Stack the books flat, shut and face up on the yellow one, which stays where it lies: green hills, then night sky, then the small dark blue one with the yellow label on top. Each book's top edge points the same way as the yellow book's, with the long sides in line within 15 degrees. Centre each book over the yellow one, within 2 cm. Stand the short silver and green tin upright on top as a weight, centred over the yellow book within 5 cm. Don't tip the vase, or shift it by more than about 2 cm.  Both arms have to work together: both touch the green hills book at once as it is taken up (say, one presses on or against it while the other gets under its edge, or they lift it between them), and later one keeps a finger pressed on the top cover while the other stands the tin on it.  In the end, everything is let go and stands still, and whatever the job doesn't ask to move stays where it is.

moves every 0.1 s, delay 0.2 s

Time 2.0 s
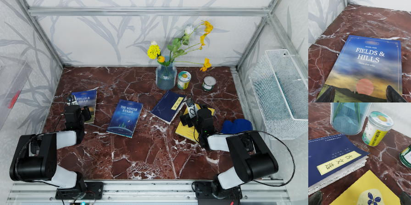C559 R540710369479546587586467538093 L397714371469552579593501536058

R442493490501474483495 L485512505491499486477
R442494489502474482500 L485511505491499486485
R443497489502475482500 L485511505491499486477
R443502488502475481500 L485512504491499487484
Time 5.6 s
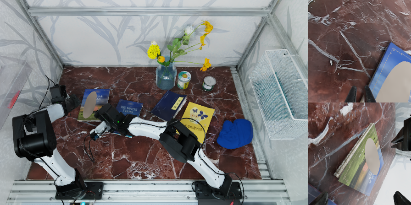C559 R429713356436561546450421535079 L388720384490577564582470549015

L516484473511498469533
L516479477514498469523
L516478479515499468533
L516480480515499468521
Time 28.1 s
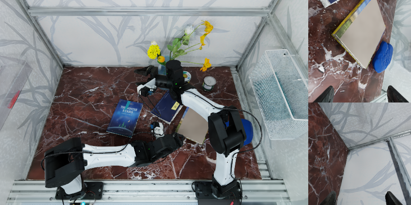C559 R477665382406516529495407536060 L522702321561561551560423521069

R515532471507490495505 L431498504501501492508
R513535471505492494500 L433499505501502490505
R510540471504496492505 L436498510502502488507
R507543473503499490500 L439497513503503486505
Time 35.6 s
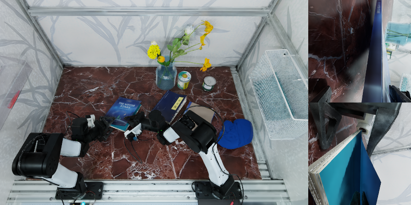C559 R460712354408518535493405531002 L446720352561545565526411537071

R501494503501500504514 L497483506511498494475
R500492503502500503506 L498485504510499493485
R503490502501500501515 L498487504508499495491
R506492500500500499509 L499487505507499496500
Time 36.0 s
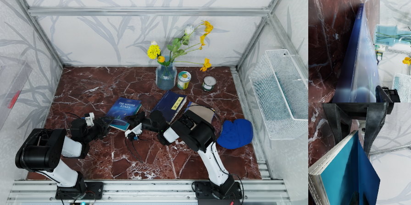C559 R461711355407513535498405530010 L445716354562535570520406529033

R516491496500500498517 L499488505506500498500
R525487492500500498510 L499491505505500498500
R529483490500500499512 L498495504505500499479
R528481490501499500508 L498499503504500499479
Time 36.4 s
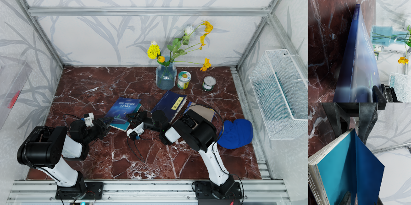C559 R464711355407513535498405531025 L445715354562532571518405527032

R523483490501499499508 L498500502503500500478
R518486489 L499498501503500500488
R515487489501498498505 L499489501503500500489
R514490490 L499482500502500500489
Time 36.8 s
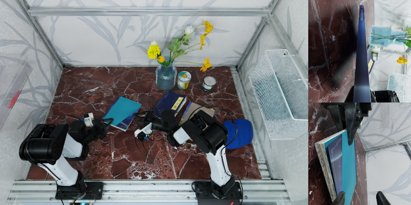C559 R473706352407512536500405531037 L445715355563530572517405525011

R511494492 L499473500
R508497494 L499466501
R504500495500499497500 L498471502
R502503496500500497500 L498479504
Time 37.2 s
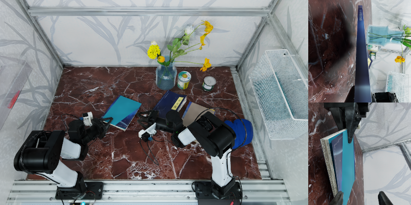C559 R477701350407510535501405530041 L445711354563529572517404524011

R502503497500500497500 L499487506
R501503497500500497500 L500489506
R501502497500500497500 L500487507503500499490
R501502498500500497500 L500483509505500499490
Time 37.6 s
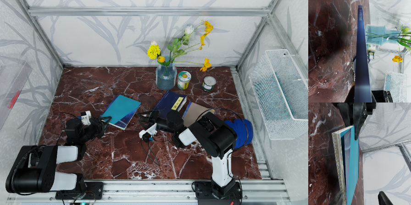C559 R478701350407510535500405530041 L444707353562532572517405527011

R501502499 L500481510507500500490
R500504500 L500480510508501500490
R500505499 L500482509507501500490
R500503500 L500487506505501500490
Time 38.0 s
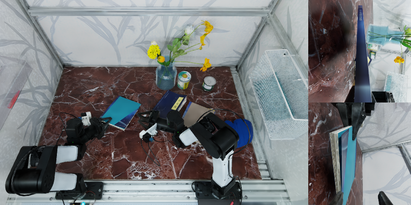C559 R478701349407511535499404529041 L444708353562533571517406529011

L500493503504500500490
L500496501
hold
hold
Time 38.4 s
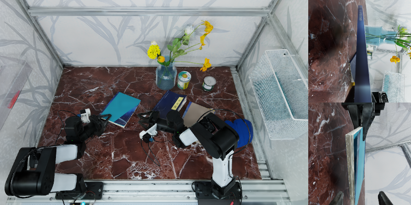C559 R478702349407513535498405530041 L444704355562529573517404524011

hold
L500502499
L500503499
L500503499
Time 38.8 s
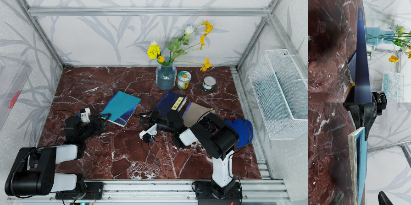C559 R478702349407513535497405530041 L444703355562528573517404522011

L500504498
L500504498
L500504498
R502500502495500500500 L502501501499499500490
R504500504491500499500 L504497505500497499490
R512487515487502500500 L519490506503499499490
R519474527485505502500 L534483506505501498490
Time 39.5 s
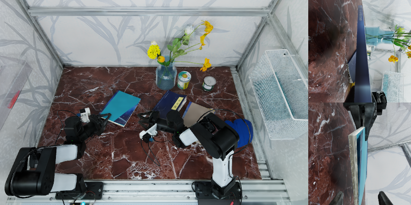C559 R478702349407514535497405531041 L444703355562527573516404522011

R528458537483507504507 L555477502506505497490
R533452538481508505507 L566472501507507496490
R535461531478508504508 L575471499506507494490
R535471523475507503505 L578474497504505493490
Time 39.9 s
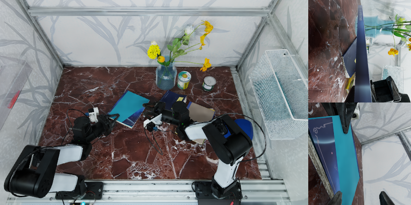C559 R486690359410514542504408539046 L458701353568525569517403519011

R531487513471506502506 L579481495501502493490
R529496508469505501500 L580486494500500494490
R526501503469504502505 L579491498499495494490
R525502500469504502500 L578494502499491495490
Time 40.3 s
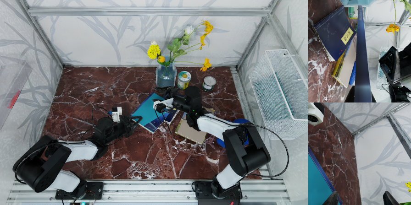C559 R499677369415517549514416553054 L487696346579522557516402515011

R522502496471504503500 L573498508500487495490
R520501494473504504500 L568500512500483494490
R517499493477503504500 L557504515501481495490
R515498494479503504500 L550506515501480495490
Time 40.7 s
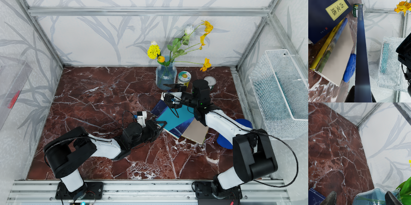C559 R509675371419528551522434572058 L518699341580521555514402517011

R512496495483502504500 L540504514502482494490
R510495495486501504500 L534502512503483493490
R506494496491500503500 L523503509503487494490
R503493497494500503500 L516504507503490495490
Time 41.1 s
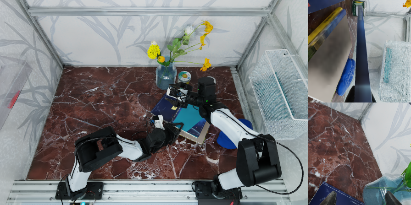C559 R514675370421534550527446579058 L534704342575519564510402518011

R500491499499499502500 L509507504502494498490
R500490501501499501500 L505509503501497500490
R499491502 L504504502
R499492502 L504499502
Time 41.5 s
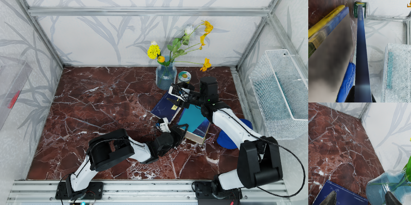C559 R515674370421535550529450581058 L539708343571518568509402517011

R499493502 L504495502502498498490
R499493501 L504494502502498498490
R499494501 L504494502502498498490
R499495501 L504495502502498499490
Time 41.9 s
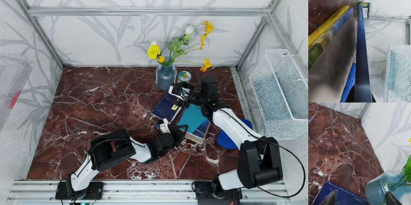C559 R515674370421535551529449581058 L539710343571519568509402517011

R500498500 L503496502
L501497501
hold
hold
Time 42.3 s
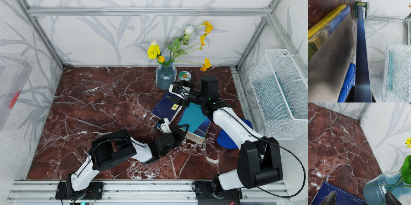C559 R515672371421534551530449581058 L540709343571517568508402516011

hold
hold
hold
hold
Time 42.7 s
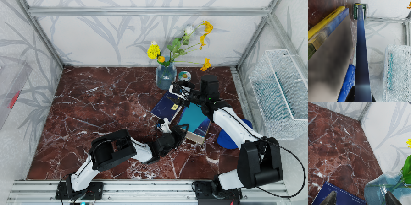C559 R515672370420534550529449581058 L540709343570517569508402516011

L501500500500500498490
L502500500501499497490
L502513499498500500504
L502524497496500504500
L501527496492501509514
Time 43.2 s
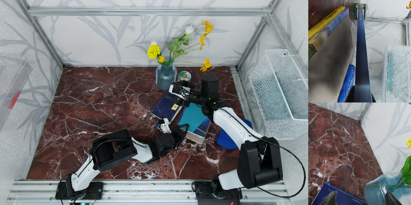C559 R515672370420534550529449581058 L540709343570516570507401515011

L500527495489502512510
L499522495485502517524
L496522494482502521516
L495513494481502523527
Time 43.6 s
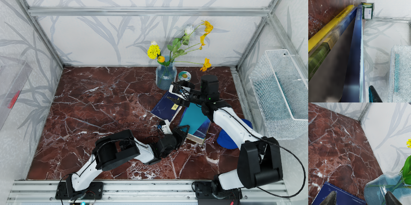C559 R515672370420534550529449581058 L541715343569522569512403519026

L493505495481502522518
L492503496484502521521
L489506495485501520512
L481512489489501522508
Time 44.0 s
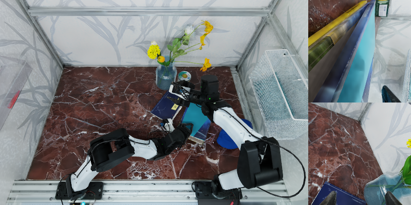C559 R515672370420534550529449581058 L544714343566540564526408530058

L474513482492501523500
L470510472494503524500
L469505467496504524500
L471494466499505521500
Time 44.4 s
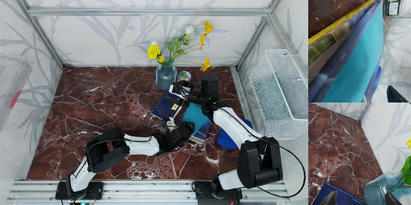C559 R515672370420534550529449581058 L543715341560553560540415536069

L471488469501504519500
L470482476502503516500
L469481479503503515500
L474486483501502511500
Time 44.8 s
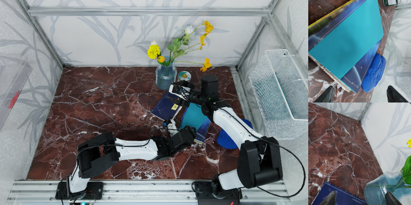C559 R515672370420534550529449581058 L542707332559557557549418531069

L478492485499502508500
L480506490497501508500
L479515492497500510500
L479520493496500511500
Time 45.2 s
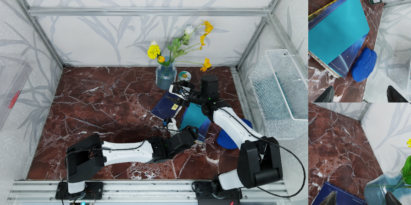C559 R515672370420534550529449581058 L541696328562553558548416525069

L479519494496500511500
L480519494497500511500
L480518494497500510500
L482516495497500509500
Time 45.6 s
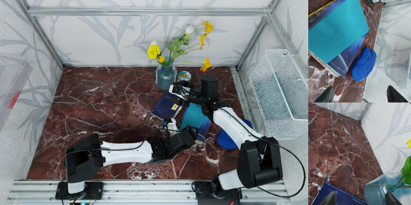C559 R515672370420534550529449581058 L541696328562554558549416525069

L487511496497500507500
L491507497498500505500
L495506498499500504500
L497504499
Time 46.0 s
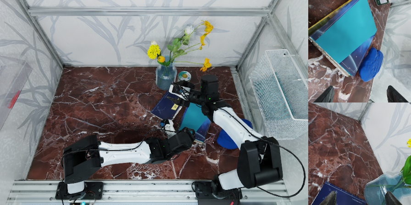C559 R515672370420534550529449581058 L537699327558558557554420527069

L499503500
hold
hold
hold
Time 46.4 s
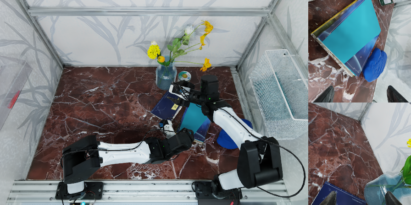C559 R515672370420534550529449581058 L536700326556560556556422528069

R504504501499503498500 L503499500499504498500
R508509502498505496500 L504498500498509496500
R515514501497510492500 L493502508496514495500
R522517498497514489500 L480504517494517494500
R529521492497518485506 L463506530493520492507
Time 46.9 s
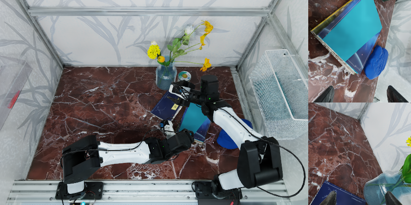C559 R516673371422535551530449581058 L536701325559561553558423526069

R534524486497521481506 L455506534493523490507
R533529482498524477507 L451506538495526488509
R531535480499525473500 L451506539497529487506
R519540479502524471507 L456505541498530485509
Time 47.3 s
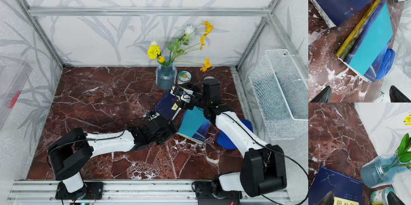C559 R523677370437545563536445576064 L519707338566565539559424527076

R514541481506524469505 L461507541498530484507
R505546482508522467505 L474510540499529484507
R501545484510521466500 L485508541501528483500
R496543486511517467500 L495502535503526482500
